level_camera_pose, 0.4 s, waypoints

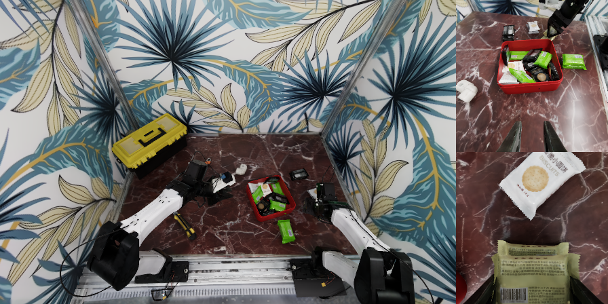R 415 853 345, 18 92 36, 92 -3 -38, 69. L 19 722 361, 83 55 14, 18 -2 -98, 22. Camera 895, 2 78 62, 100 -2 0
R604713336518592536592497462069 L505680340583555514518498402022

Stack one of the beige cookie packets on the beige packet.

R604713337518591538592498462068 L505681340583554514518498402022
